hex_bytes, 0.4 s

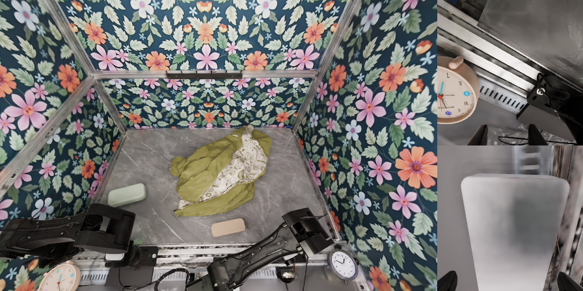R 16 797 28, 2 100 0, 6 0 100, 91. L -507 735 109, 1 100 1, 85 -2 53, 34. Camera 857, 0 77 64, 100 0 0

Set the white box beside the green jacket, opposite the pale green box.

8088127F27EC81B8000057CF7EB806804809789A4D
